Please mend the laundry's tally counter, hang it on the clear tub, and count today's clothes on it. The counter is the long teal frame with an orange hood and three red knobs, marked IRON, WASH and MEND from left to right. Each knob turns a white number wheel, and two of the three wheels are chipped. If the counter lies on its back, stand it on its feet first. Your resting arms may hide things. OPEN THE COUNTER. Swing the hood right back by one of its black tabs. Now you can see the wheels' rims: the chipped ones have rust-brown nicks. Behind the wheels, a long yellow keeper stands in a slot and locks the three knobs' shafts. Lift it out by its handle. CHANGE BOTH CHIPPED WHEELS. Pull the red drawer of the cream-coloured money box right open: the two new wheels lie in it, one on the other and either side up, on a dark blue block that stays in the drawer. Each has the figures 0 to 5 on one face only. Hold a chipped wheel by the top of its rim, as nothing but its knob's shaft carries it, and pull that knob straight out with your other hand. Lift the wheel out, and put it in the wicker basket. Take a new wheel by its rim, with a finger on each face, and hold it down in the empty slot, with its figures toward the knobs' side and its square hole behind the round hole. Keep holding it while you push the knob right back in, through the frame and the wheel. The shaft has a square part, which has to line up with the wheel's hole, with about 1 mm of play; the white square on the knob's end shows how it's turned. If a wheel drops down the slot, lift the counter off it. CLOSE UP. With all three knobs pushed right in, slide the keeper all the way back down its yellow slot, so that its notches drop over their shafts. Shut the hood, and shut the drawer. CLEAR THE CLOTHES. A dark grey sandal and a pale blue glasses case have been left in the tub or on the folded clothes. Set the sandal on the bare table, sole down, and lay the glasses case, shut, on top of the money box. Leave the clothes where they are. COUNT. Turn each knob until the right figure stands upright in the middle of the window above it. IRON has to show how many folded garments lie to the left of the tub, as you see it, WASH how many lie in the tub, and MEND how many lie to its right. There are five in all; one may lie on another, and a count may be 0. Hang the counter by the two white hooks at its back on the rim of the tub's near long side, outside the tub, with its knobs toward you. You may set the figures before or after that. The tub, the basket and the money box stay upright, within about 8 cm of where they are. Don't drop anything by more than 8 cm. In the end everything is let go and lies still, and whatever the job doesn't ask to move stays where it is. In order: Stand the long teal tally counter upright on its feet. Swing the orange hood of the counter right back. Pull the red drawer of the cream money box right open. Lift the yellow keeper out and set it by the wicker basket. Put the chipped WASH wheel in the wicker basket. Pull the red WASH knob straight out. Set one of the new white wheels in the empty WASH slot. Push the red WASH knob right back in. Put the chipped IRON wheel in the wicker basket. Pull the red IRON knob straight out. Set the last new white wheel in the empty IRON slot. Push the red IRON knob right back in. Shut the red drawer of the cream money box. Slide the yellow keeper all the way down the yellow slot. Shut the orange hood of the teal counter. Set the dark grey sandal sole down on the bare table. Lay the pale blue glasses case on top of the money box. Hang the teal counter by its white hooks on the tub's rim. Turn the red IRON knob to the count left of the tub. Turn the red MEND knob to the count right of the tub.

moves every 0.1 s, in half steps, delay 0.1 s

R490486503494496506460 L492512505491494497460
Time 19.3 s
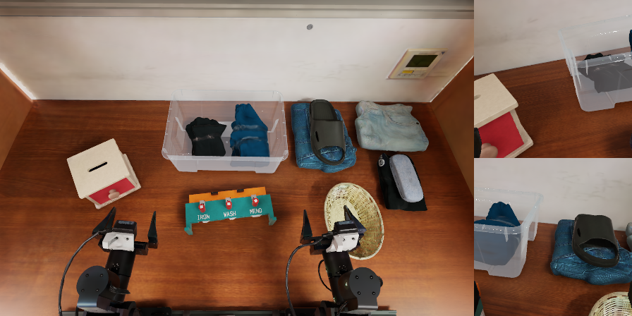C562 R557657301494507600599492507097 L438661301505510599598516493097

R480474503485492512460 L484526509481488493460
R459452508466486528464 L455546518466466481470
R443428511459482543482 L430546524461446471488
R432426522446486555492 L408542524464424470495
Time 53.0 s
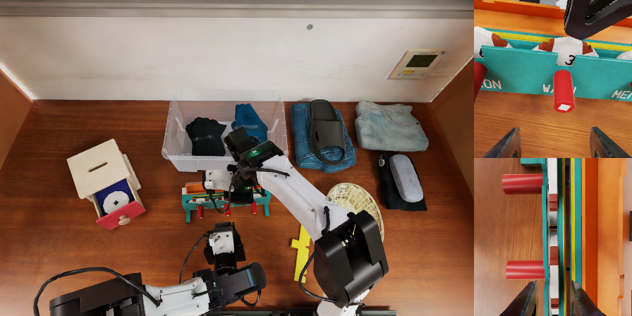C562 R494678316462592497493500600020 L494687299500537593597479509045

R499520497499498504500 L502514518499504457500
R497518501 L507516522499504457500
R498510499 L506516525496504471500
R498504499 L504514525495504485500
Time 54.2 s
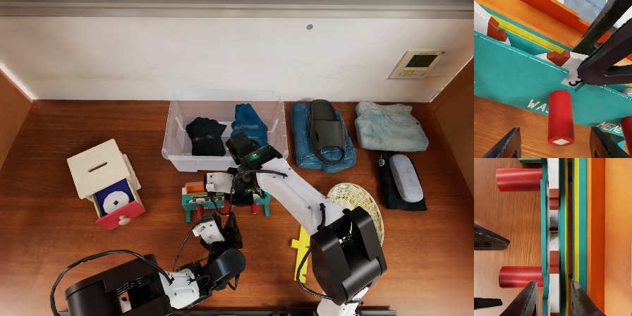C562 R494682316461592496492501600020 L495689306511535593586450508045

L509494512
L509492512
L509492510
L509492510
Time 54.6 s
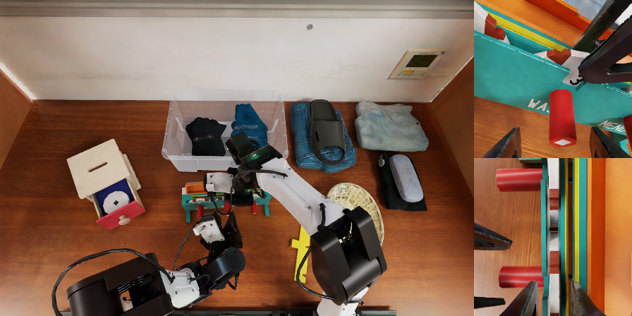C562 R494682316461592496492501600020 L495690307512535593587451507045

L509492510
L508492507
L507494505
L506494502
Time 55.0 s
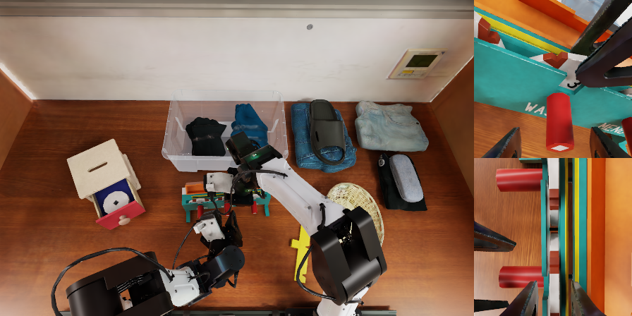C562 R494682316461592496492501600020 L496689307513535593587451506045

L503496503
hold
hold
hold
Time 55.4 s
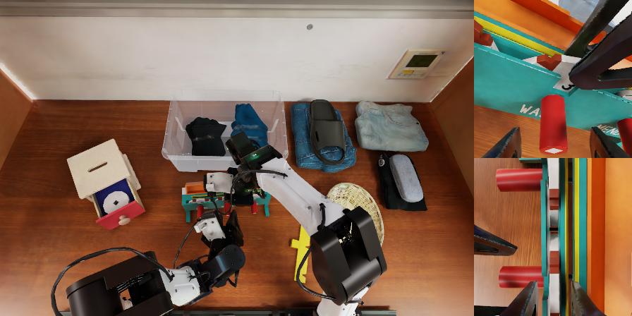C562 R494682316461592496492501600020 L496689308514535593587450506045

hold
R500498500502500501480 L500500500501500498462
R500498500502500501480 L500500500500500500462
R500498500502500501495 L498502499500500500483
R501500498502500501495 L501502498500500500492
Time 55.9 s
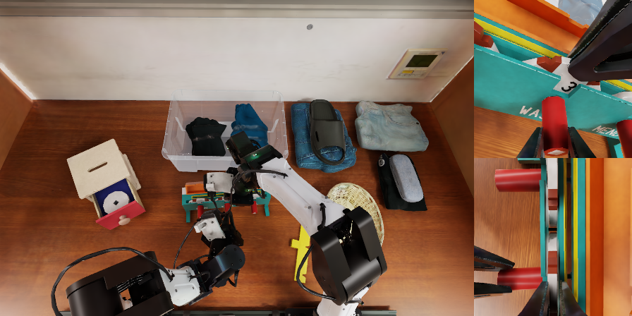C562 R494682316460592497492500600006 L496689308513534593586450506017

R501500498502500501495 L501502498500500500492
L501502498500500500492
R501498496 L498502493
R501496496 L498504489
R501496498 L499504485
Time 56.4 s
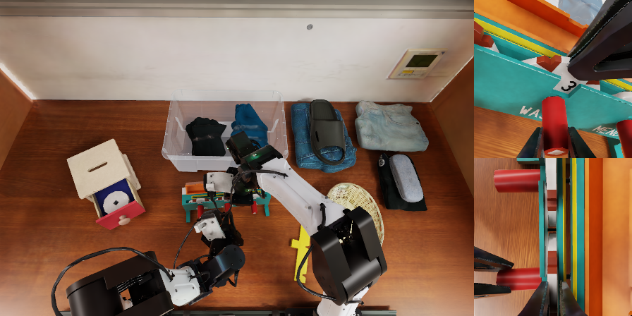C562 R494682317460592497492500600006 L496689308513534593586450506017

R501496498 L498504482
R501496498 L498504476
R501496498 L499504474
R501496498 L499504474
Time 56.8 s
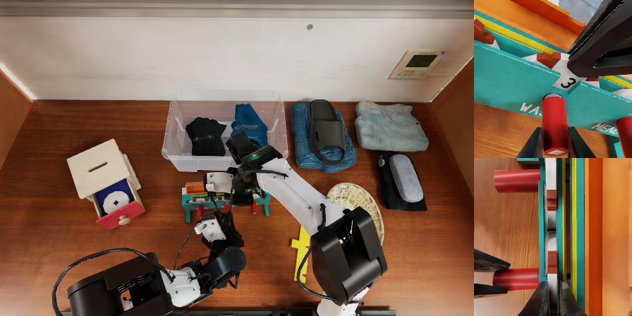C562 R494682316460592497492500600006 L496689306513534593587450506017

R501494498 L497504473
R501496498 L498504471
R501494498 L498502471
R503494499 L497502478
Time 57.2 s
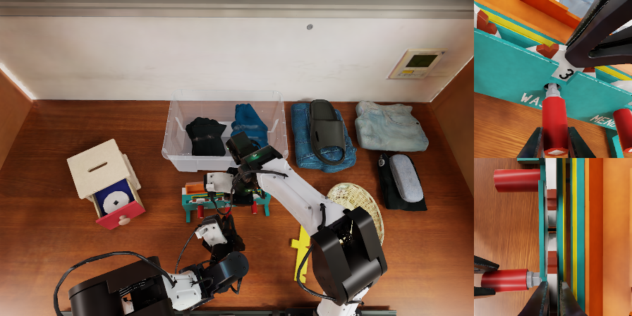C562 R494682316460592497492500600006 L497689304512534593587451507017

R502494501 L495500483
R500494500 L495498485
R500494500 L494498487
R500494500 L494498487
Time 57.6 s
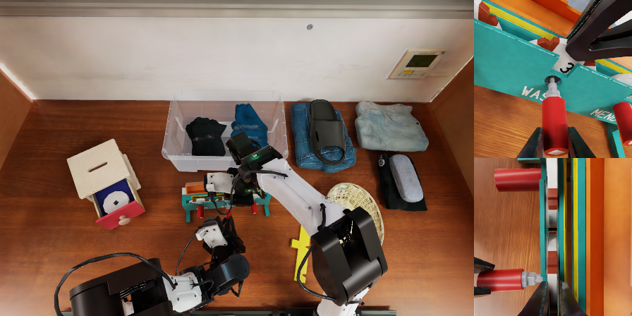C562 R494682316460592497492500600006 L497689303512534593587451507017

R500496500 L494498487
L495500490
L496500494
L496498499
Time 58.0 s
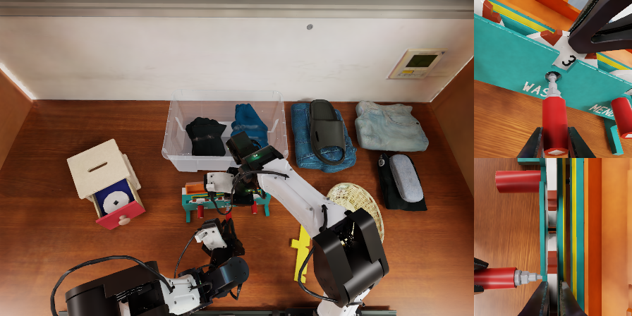C562 R494681316460592498492499600006 L496689302513534593587450506017

hold
hold
hold
hold
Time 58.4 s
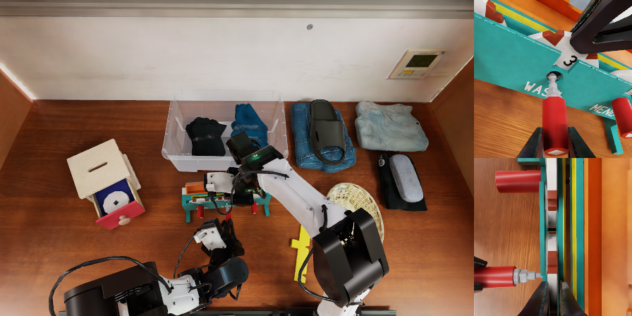C562 R494681316460592498492499600006 L496689302513534593586450506016

hold
L498500487
L499502472499502502490
L495510473500508513490
L491516484501514522490
R499500502 L490522492501522532490
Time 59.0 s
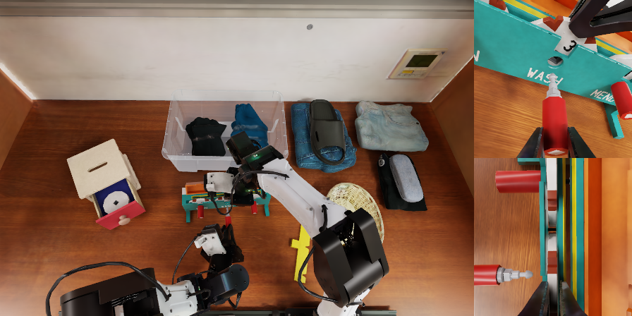C562 R494681316460592498492499600006 L495690298515536592589454504016

L498526495500530540490
R499490504 L505534498500534547490
R498480506502500501495 L511540500501536551490
R494458511 L513546505504536554490
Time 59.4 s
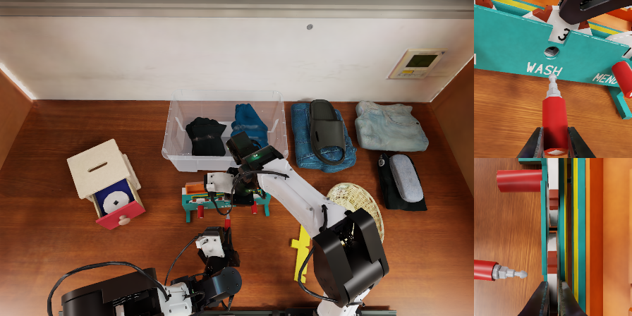C562 R495681316460592497492500600006 L496692296522537590594469490016

R494442511505500504495 L515548505505538557490
R491430512507500505495 L515548505504536554490
R491426512507500505495 L515548505503534550490
R489424513506500506495 L513542505505526534490
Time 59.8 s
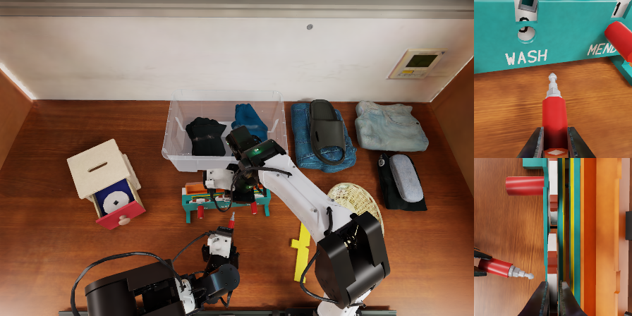C562 R495673316461592496492500600006 L498698297528540587596491473016

R488424515508500507495 L513538505505518523490
R499414515507502505495 L507530505501510515490
R508402513507506505495 L502520505498506510490
R557408525513524494495 L504510506501504504490
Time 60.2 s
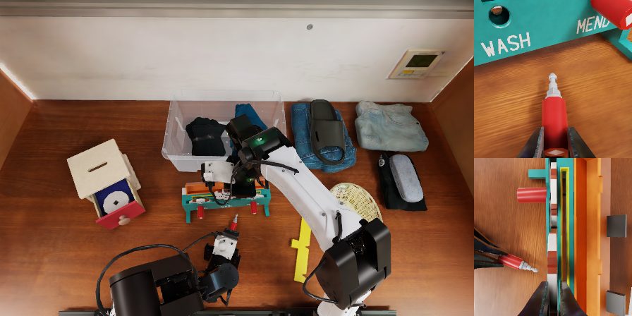C562 R495661316461592497492500600006 L499701297530541586594499467016

R610422537515544482495 L504510506
R654438539517560470495 L502512507499502504520
R669448538522568463495 L502512507498502506520
R678468520519572458495 L506504506500502500513
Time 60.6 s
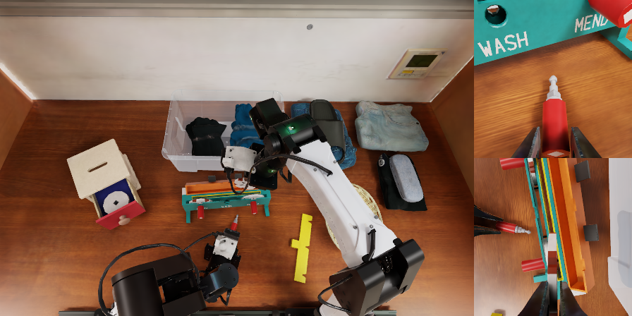C562 R515650321472595512516492598006 L499702297530541586594500467034

R687490501514576454495 L511498506
R692518482511578453495 L510470502502502494500
R691536471509580452495 L512440502503500491500
R684548462513580452495 L513402500505500485500
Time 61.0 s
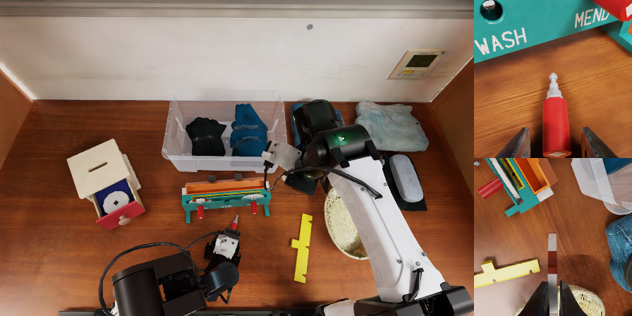C562 R544650317500597524549479585006 L499701297530542585594502466034

R676558453515578452495 L513382498507500481500
R670568440516578450495 L504372508505496485500
R666574430516578450495 L498368518504490489500
R634584436512564455495 L481368559498480495540
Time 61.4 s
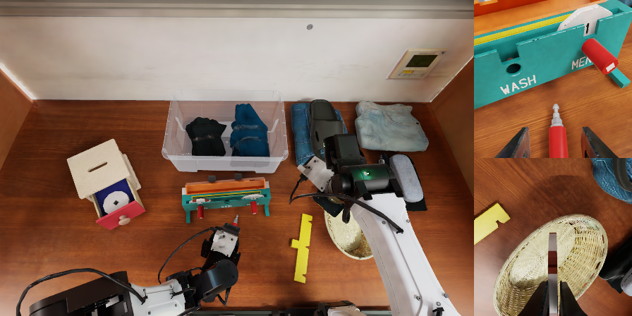C562 R570661309530592527570460559006 L499684297530543585594503465034

R606592447509552463495 L458374598489468500540
R567600467506534472495 L431390615480464503526
R544604480502524482495 L421400614475466504508
R527586495505514487495 L404414601470468500500
